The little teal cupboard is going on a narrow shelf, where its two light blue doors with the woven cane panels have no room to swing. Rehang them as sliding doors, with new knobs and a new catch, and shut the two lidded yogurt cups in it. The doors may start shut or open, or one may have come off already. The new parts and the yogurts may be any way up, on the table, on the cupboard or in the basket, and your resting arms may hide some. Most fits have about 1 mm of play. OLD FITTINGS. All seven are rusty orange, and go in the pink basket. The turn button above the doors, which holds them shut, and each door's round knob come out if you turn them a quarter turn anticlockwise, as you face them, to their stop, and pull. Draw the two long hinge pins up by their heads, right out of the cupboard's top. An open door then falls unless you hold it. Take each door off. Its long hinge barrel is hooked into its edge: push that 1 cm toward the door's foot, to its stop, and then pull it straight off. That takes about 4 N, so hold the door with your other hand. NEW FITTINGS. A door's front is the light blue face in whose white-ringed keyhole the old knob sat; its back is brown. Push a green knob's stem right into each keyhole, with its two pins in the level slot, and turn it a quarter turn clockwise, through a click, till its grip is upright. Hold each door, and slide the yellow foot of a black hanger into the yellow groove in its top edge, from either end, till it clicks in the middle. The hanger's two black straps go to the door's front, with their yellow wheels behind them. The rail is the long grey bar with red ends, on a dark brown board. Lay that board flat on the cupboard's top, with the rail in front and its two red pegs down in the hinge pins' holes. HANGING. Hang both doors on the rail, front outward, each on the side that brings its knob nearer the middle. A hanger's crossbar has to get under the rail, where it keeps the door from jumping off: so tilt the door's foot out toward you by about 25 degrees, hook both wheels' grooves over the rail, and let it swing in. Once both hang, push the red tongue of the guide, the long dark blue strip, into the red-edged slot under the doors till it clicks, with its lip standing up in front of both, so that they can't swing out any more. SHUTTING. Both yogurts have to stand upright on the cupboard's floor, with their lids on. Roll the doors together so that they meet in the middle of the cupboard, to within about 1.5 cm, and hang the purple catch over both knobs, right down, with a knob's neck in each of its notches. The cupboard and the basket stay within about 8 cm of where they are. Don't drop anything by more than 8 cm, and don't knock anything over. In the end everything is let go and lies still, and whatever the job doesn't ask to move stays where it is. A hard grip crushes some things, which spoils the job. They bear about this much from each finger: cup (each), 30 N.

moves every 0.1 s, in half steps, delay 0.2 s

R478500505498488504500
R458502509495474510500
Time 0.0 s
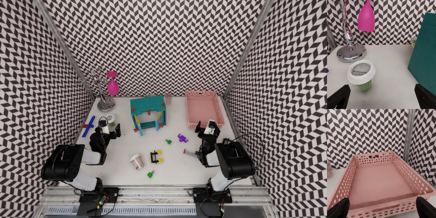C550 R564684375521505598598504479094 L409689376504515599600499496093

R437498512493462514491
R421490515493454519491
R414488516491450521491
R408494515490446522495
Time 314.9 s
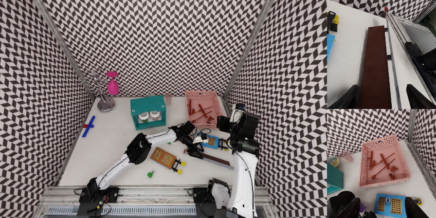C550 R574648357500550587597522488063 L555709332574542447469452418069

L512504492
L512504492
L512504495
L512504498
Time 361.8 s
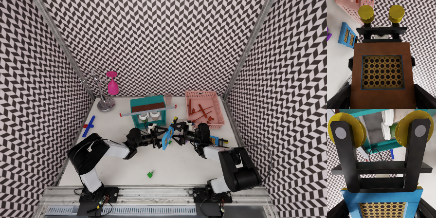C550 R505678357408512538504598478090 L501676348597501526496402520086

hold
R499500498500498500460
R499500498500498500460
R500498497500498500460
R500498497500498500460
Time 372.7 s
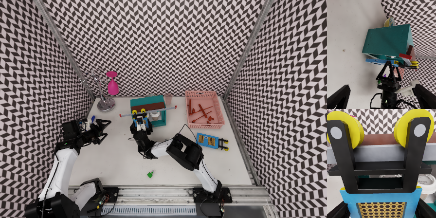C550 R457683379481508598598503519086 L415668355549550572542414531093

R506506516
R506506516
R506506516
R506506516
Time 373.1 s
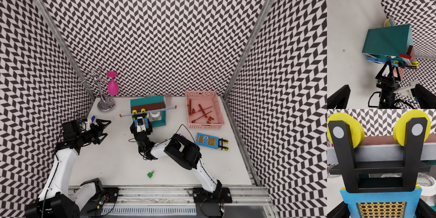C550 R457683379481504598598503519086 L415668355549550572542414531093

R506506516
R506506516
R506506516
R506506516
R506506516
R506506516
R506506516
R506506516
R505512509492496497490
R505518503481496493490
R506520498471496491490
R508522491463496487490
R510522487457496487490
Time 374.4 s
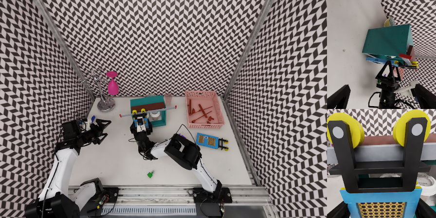C550 R457683379481506598598503519086 L415668355549550572542414531093

R510520481454494486490
R513518478454494486490
R513518476456496488490
R513516478465496490490
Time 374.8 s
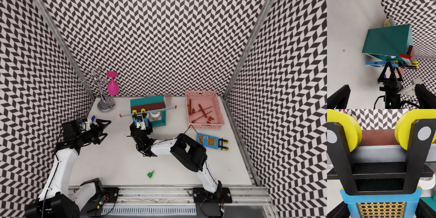C550 R457683378481522596598502519086 L415668355549550572542414531093

R510506481468496493490
R507496481471494496490
R506496482476494497490
R508498485483494499490
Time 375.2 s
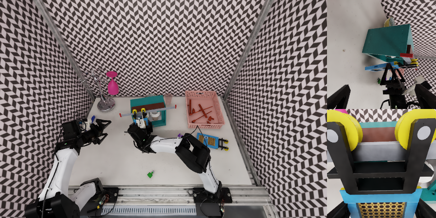C550 R458683376483535592598501518086 L415668355549550572542414531093

R508498488487496500490
R507498489490496501490
R506498492490496501490
R506498492492496499490
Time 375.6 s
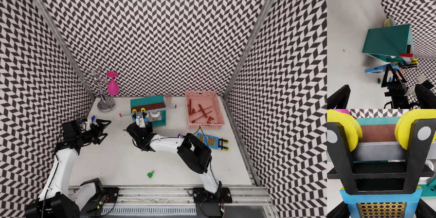C550 R458683375483540590598502518086 L415668355549550572542414531093

R505500493493496501490
R505500496
hold
hold
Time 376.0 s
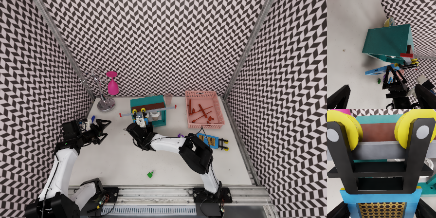C550 R458682374481543588598502520086 L415668355549550572542414531093

hold
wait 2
R498498507510500502490
R496494514521500506490
R496492520529502507490
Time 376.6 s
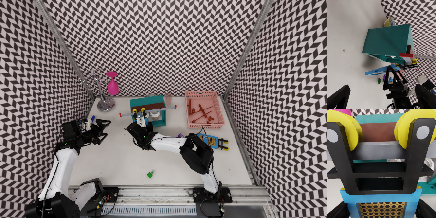C550 R458682374480544588598503520086 L415668355549550572542414531093

R495492525536502509490
R495492528541504507490
R493492532545506509490
R495490534545506509490
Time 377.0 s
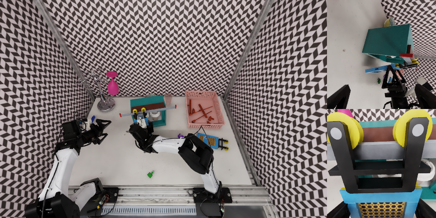C550 R458682375478534591597504522086 L415668355549550572542414531093

R498488531545506509490
R498492525538504507490
R498496520532504507490
R497500515525504505490
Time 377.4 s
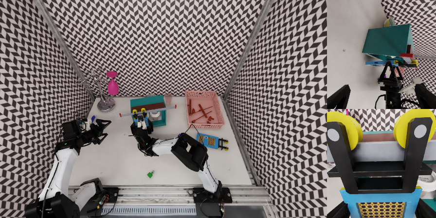C550 R457683379477518596597503523086 L415668355549550572542414531093

R499502511521504503490
R501502507515504503490
R502502506513504502490
R502502506508504503490
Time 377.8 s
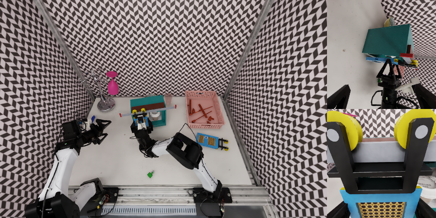C550 R457684381477508597597502523086 L415668355549550572542414531093

R504506505507504502490
R504506505506504500490
R503506503506504500490
R503502503
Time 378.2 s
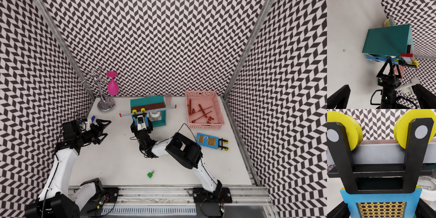C550 R457683381477505597597502523086 L415668355549550572542414531093

hold
hold
hold
hold
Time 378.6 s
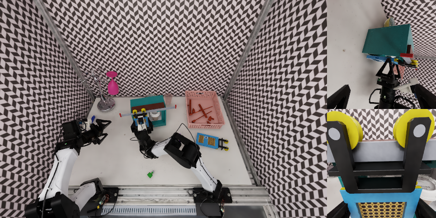C550 R457684381479503598598502521086 L415668355549550572542414531093

hold
R498502501498500501514
R497502500498500501509
R497502500498500501508
R497502500
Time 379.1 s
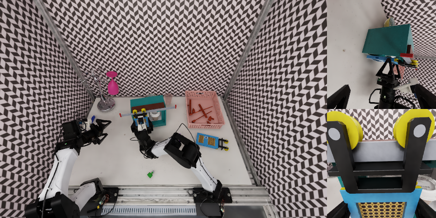C550 R457684381479503598598502521089 L415668355549550572542414531093

hold
hold
hold
hold
hold
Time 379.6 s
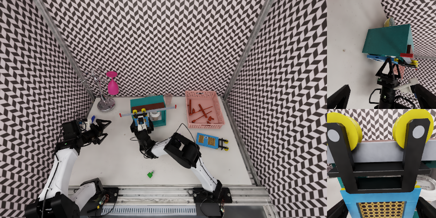C550 R457683382479503598598503521093 L415668355549550572542414531093

R500504500
hold
hold
hold
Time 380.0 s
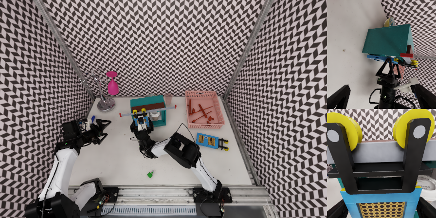C550 R457684382479503598598503521093 L415668355549550572542414531093

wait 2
R501498489
R503496479
R510496462
R520498449501504502500
R529490426499506508500
R537472413499510517500
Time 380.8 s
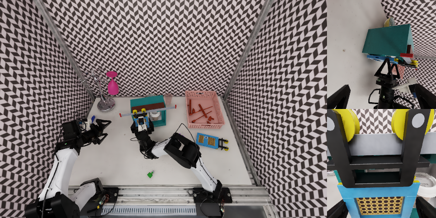C550 R458686380480505598598501520093 L415668355549550572542414531093

R535456430501510523500
R556462458494520526500
R577484479484528527500
R571496487484524519500
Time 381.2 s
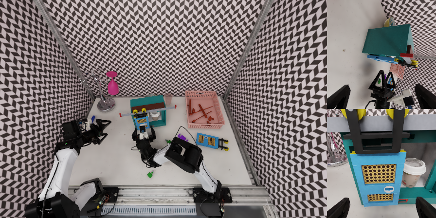C550 R462688369482508598598503518093 L415668355549550572542414531093

R578502486480528520500
R586508487478530521500
R600510485474536525500
R607506487474538528500
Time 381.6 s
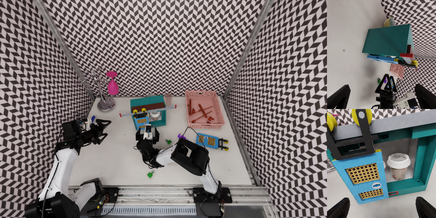C550 R470688367491515599599515507093 L415668355549550572542414531093

R609506486472540529500
R611510482471540528500
R612514480471540525500
R608510479471540525500
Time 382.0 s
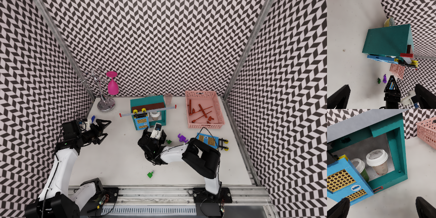C550 R482688366504527596595529488093 L415668355549550572542414531093

R602506481471538528500
R597502481471536530500
R595502479471534530500
R594504478471534530500
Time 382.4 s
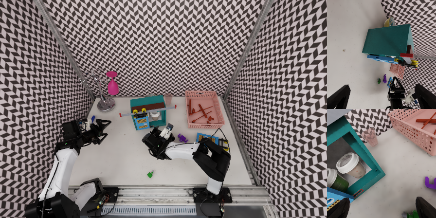C550 R497690365518542589586537465093 L415668355549550572542414531093

R591506475469534529500
R589506474469532529500
R589504474469532529500
R586504474469530529500
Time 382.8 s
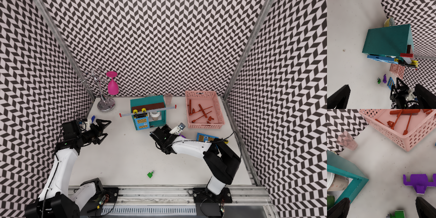C550 R511692364526557578571543444093 L415668355549550572542414531093

R584502473469530529500
R582504472469530529500
R579502472469528529500
R579502472469528529500
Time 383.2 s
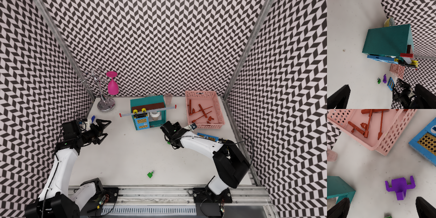C550 R525693363529571564552544427093 L415668355549550572542414531093

R576502472469526529500
R575504470469526529500
R573504469468526530500
R571504469468526530500
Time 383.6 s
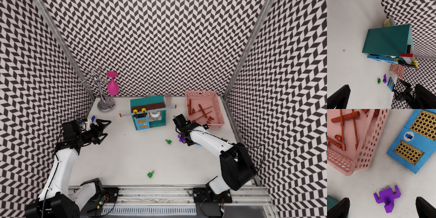C550 R539695362528583547531539413093 L415668355549550572542414531093

R571502469469526532500
R569504467468524530500
R568508466467522529500
R564512464465520530500
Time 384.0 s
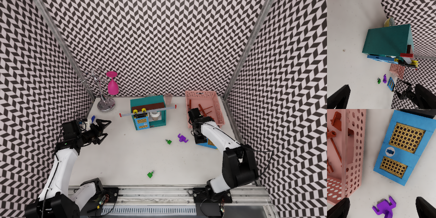C550 R553695361522592532508531405093 L415668355549550572542414531093

R558512463465518530500
R551508464468516527500
R537506466473512523500
R525504468476508518500
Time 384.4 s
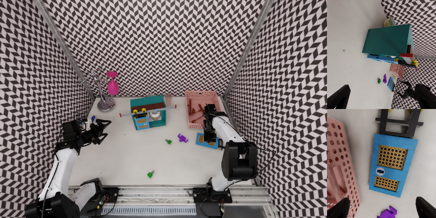C550 R566696360512598517487519403093 L415668355549550572542414531093

R519502470480504514500
R515502474483502511500
R513500476485502510500
R510500478487502509500
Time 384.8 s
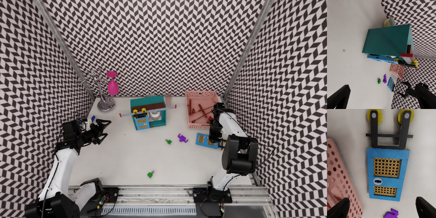C550 R573697359505599509478510403093 L415668355549550572542414531093

R512500480488502508500
R510500478488502508500
R510498478488502508500
R506498479488500505500
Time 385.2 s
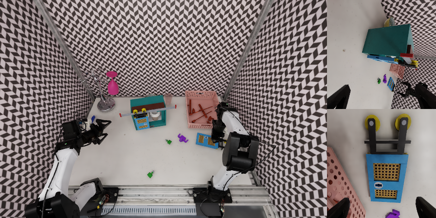C550 R576698359502600506474506404093 L415668355549550572542414531093

R499498480490496503500
R495498478490496503500
R495498478491496502500
R495498478491496502500
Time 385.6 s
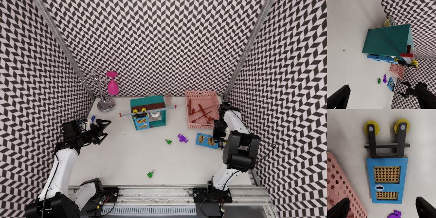C550 R578698359501600504471505404093 L415668355549550572542414531093

R495498478493496504500
R494498481493496504500
R497498487496496501500
R498498491
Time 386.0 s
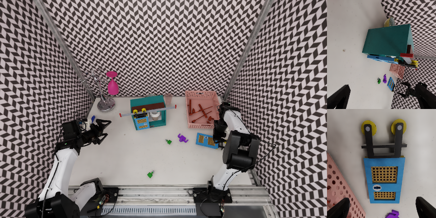C550 R577698358500600502472502404093 L415668355549550572542414531093

hold
hold
hold
hold
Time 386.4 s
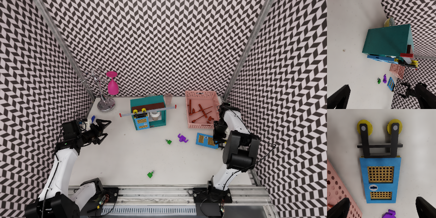C550 R577698357499600500474500403093 L415668355549550572542414531093

R503510503
R505524506
R508538506
R508552506
R508558506
R506562508
R505560509497500500500
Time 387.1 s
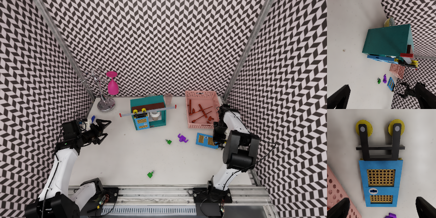C550 R577701357500600501474501403093 L415668355549550572542414531093

R505556509
R505550506
R503548500
R502536499
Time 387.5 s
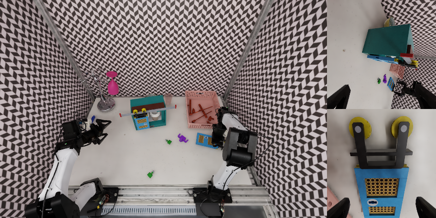C550 R578708357499600500474500403093 L415668355549550572542414531093

R501526502
R503520503
R503518500
R502518499
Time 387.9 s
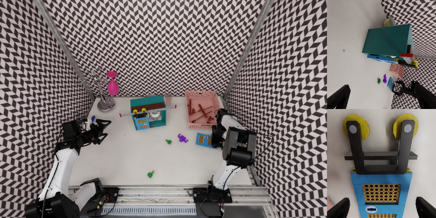C550 R578711357499600501474501403093 L415668355549550572542414531093

R502526499
R500530497
R500524497
R503518500
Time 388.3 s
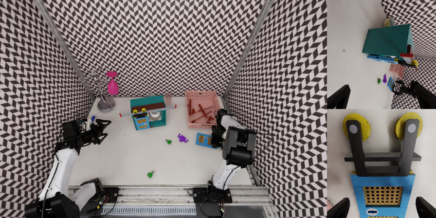C550 R578713357499600500474500403093 L415668355549550572542414531093

R503516503
R501516502
R502520499
R500520497
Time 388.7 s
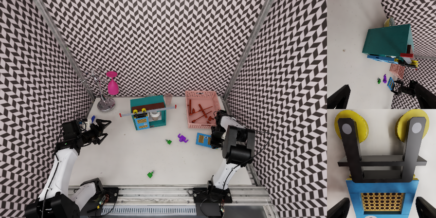C550 R578715357499600500474500403093 L415668355549550572542414531093

R502516499
R502512499
R502506499
R502506499
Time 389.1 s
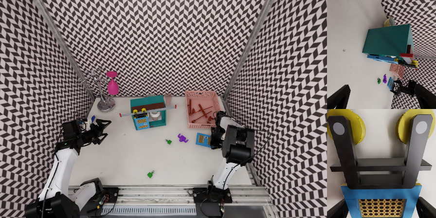C550 R578717357499600500474500403093 L415668355549550572542414531093

R500506497
R500506497
R500506497
R500504497
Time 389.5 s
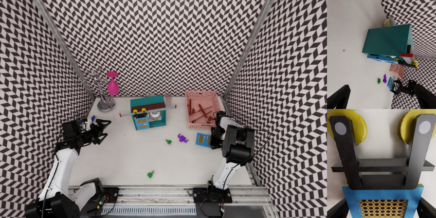C550 R578717357499600500474500403093 L415668355549550572542414531093

hold
hold
hold
hold
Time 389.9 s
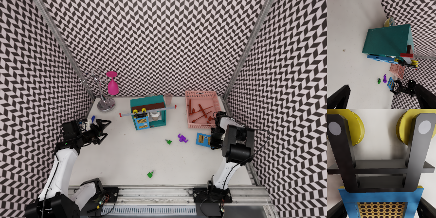C550 R578718357499600500474500403093 L415668355549550572542414531093

R501500502500502500460
R500500500500502500460
R500500500500502500460
R500500500500500500460
R500500500500500500460
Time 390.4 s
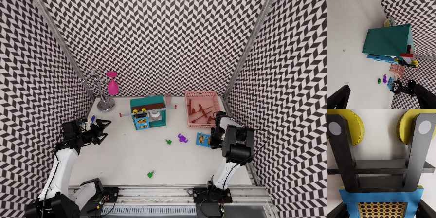C550 R578718357499600500474500403086 L415668355549550572542414531093

hold
R501500502
R500498500
R500500500
R500472494497500500490
R499446490494502500490
R492414497500494497490
R485388510509488492490
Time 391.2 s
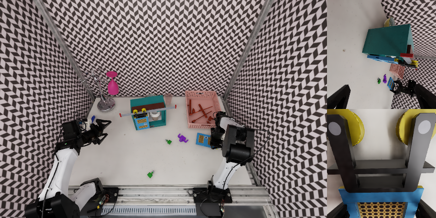C550 R578718356499600499474498403086 L415668355549550572542414531093

R465388514518476484490
R446398514523466481490
R433418510523458478490
R434430506522456476490
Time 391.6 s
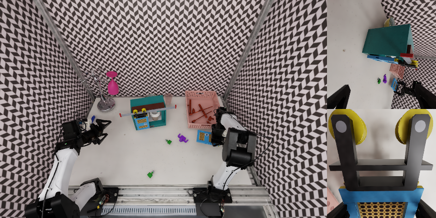C550 R576706357503600502479502402086 L415668355549550572542414531093

R440438504522458476490
R441442505523458475490
R443442507526458475490
R441442511528458474490
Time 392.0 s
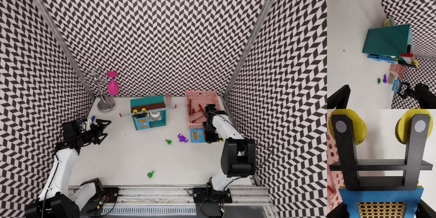C550 R564697358512598513501513401086 L415668355549550572542414531093

R442444512529458475490
R442446515530458474490
R442448515532458476490
R441448517532458476490
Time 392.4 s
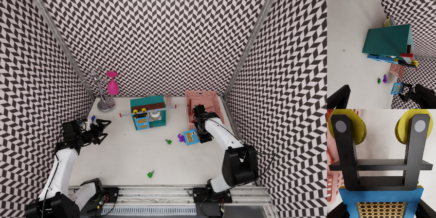C550 R553692358518595524525519405086 L415668355549550572542414531093

R440448519533458477490
R439448521536458477490
R439450521536458477490
R434450522536458477490
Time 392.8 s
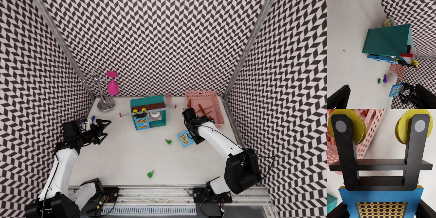C550 R543688358521590538548524416086 L415668355549550572542414531093

R434450525534458479490
R433450526536458480490
R431452527536456480490
R428454527536456480490
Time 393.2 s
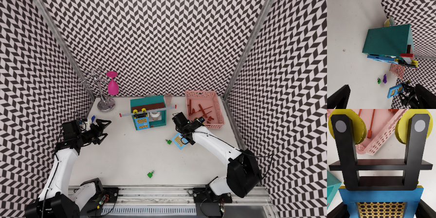C550 R532686358521583551568525431086 L415668355549550572542414531093

R424452528537456482490
R421452531537456482490
R419454532537456482490
R416456535537456482490
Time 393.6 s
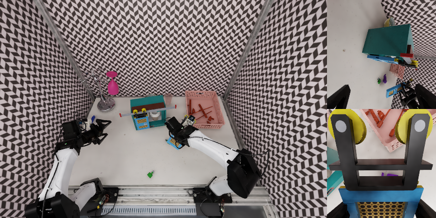C550 R521684360515576564585523452086 L415668355549550572542414531093

R415460536537456482490
R412458538537456482490
R409454541537456484490
R409450541538456486490
